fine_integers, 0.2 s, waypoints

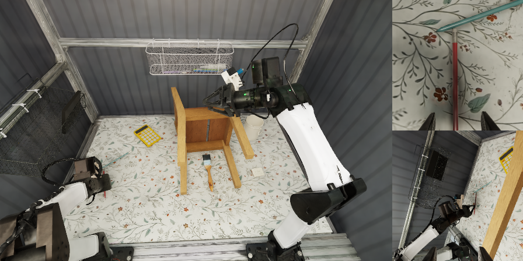R 341 -64 435, 30 87 -39, 31 -47 -82, 39. L 277 389 40, 50 17 -85, 33 -94 0, 43. Camera -121 -5 805, 68 -3 -73, -2 -100 2
34126,-6423,43542,-20006,-1343,-5228,3906,27653,38902,3980,-28952,-4922,-8301,4272

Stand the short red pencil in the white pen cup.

34126,-6423,43542,-20006,-1343,-5227,4028,27708,39175,1201,-29025,-4925,-8116,4184
